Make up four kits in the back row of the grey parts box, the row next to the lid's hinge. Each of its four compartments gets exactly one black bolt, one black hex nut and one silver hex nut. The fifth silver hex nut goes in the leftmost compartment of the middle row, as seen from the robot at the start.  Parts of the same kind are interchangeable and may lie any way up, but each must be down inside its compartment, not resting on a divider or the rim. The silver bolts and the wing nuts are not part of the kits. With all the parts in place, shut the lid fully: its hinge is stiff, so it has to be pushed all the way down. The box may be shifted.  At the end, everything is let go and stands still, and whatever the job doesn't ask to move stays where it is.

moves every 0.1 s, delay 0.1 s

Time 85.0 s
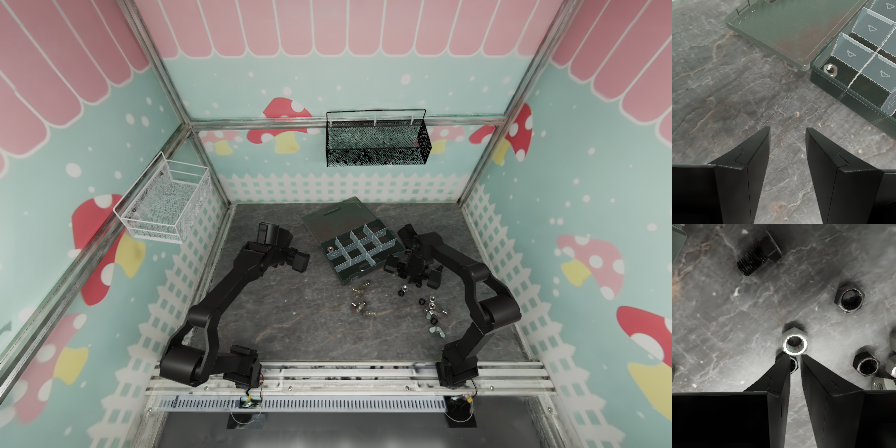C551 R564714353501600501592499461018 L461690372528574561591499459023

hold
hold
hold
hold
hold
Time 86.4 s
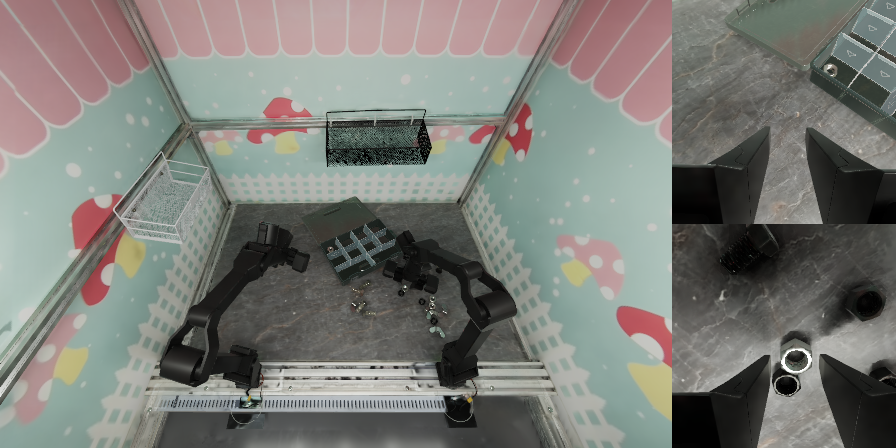C551 R564723353501600501592499460032 L461690372528574561591499459023

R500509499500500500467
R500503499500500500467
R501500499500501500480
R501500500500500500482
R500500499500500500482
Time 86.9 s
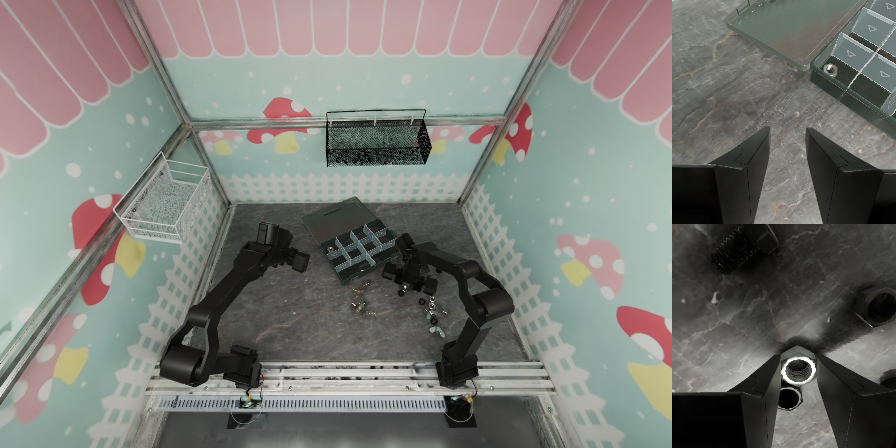C551 R564726353501600501592499460019 L461690372528574561591499459023

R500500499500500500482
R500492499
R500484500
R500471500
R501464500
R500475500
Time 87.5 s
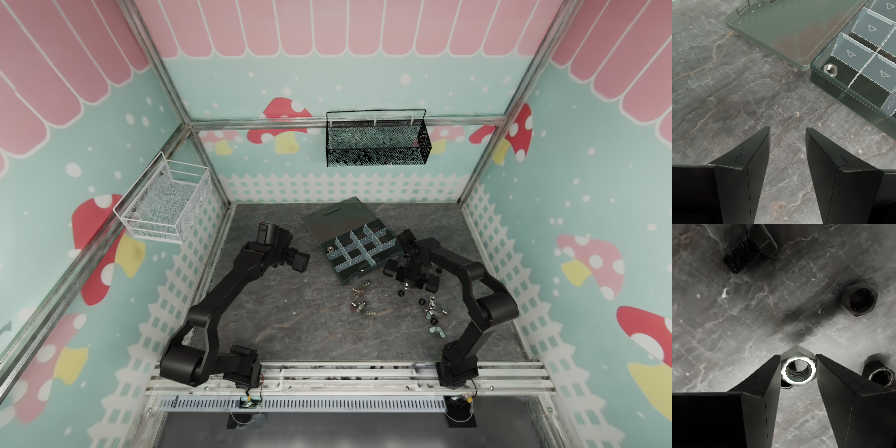C551 R564718352501600500591499460019 L461690372528574561591499459023

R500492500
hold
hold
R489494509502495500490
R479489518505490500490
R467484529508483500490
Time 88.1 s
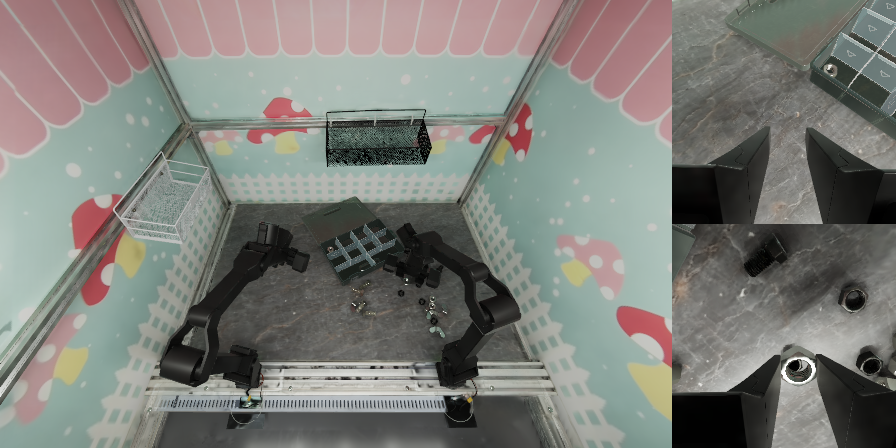C551 R562713355501600502593500463019 L461690372528574561591499459023

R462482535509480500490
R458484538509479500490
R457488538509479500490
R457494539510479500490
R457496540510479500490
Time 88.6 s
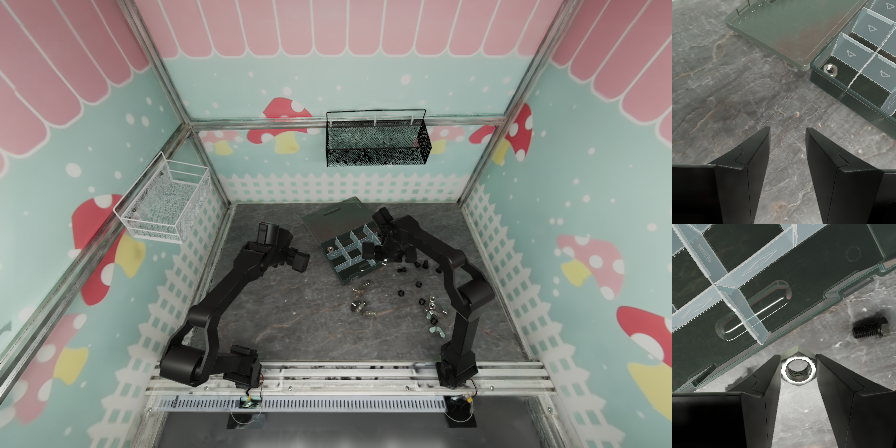C551 R542706373497599517600504497019 L461690372528574561591499459023

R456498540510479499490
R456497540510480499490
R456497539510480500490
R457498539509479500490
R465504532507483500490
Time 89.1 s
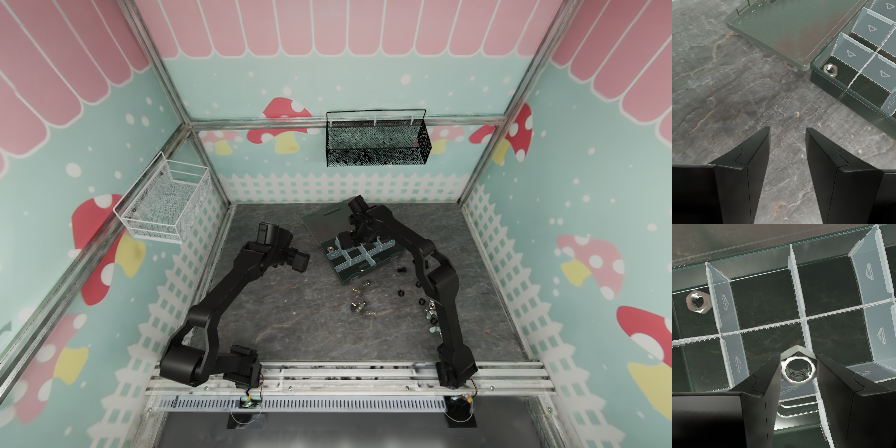C551 R520706393488595530594501534019 L461690372528574561591499459023

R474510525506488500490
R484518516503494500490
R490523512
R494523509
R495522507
